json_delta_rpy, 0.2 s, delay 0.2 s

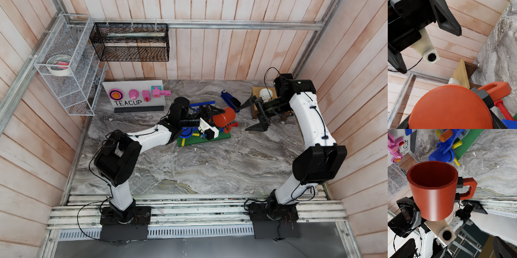R 292 -168 276, 3 78 -62, -64 -46 -61, 85. L 323 -87 236, 12 -99 -12, -36 7 -93, 66. Camera -180 50 950, 54 -3 -84, -3 -100 2

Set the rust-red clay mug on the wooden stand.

{"right": {"position": {"x": 0.5, "y": 0.0, "z": -0.3}, "rotation": {"roll": 0.3, "pitch": 0.1, "yaw": -0.1}, "grip": 0.91}, "left": {"position": {"x": -10.9, "y": 2.9, "z": -4.9}, "rotation": {"roll": -1.0, "pitch": -6.4, "yaw": -3.5}, "grip": 0.64}}
